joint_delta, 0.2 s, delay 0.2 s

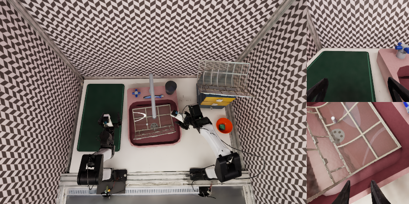R joints 15 93 64 -36 -29 -45, 336 -130 116, 22 56 -80, 92 -40 -2, 30. L joints -2 90 14 71 -3 0, 379 307 138, 99 4 -11, 4 -100 0, 93. Camera 89 27 1150, 35 0 -94, -1 -100 0

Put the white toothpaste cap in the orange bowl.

R572582598474450417499
